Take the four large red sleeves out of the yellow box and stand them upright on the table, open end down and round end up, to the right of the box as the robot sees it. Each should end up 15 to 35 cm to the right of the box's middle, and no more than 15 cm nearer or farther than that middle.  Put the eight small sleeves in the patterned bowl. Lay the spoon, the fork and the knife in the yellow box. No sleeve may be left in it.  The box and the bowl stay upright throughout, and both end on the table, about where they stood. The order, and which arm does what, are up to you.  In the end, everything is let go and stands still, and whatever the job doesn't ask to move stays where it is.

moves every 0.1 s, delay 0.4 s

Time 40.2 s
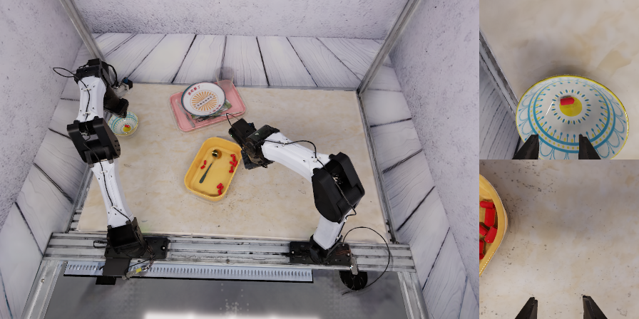C561 R516710368510594531595482524035 L384714424493598518591514462030

R471500464477494494500
R480506473482495495500
R487511481486496495500 L500502500
R501511484489497494500 L500502500
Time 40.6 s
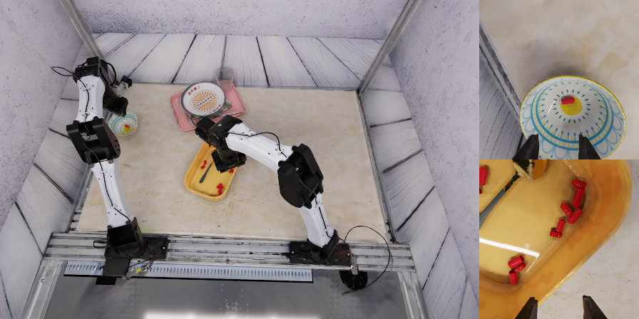C561 R493710361507599509592490537035 L384712425493598520591514462030

R507507487492498494500 L500502500
R510502487493498494500 L500502500
R510501489494498495500 L500502500
R509501489495498495500 L500502500
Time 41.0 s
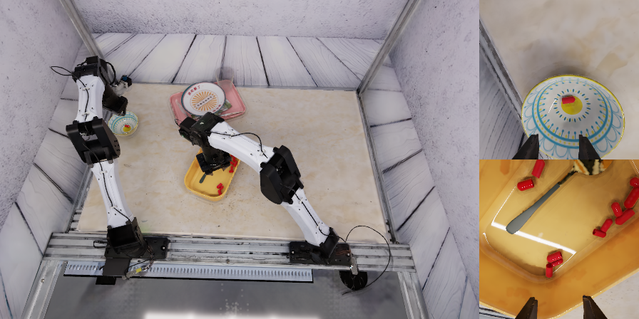C561 R482711358505600497591497542035 L384711425493598521591515462030

R509502490495498495500
R509502491496499495500
R506502493497499496500
R504501496498499498500
